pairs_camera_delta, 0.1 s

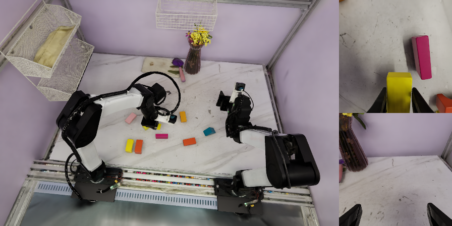R 290 -89 853, 11 -69 71, 99 11 -4, 87. L -68 57 863, 16 54 82, -22 83 -51, 27. Camera 832, 2 -50 -87

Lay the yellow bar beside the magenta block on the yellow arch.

R: position x=-51 y=+84 z=-2 rotation rx=-22.2 ry=-3.0 rz=-4.6 grip=-1 | L: position x=-31 y=+2 z=-42 rotation rx=+2.5 ry=-10.5 rz=-20.2 grip=-13
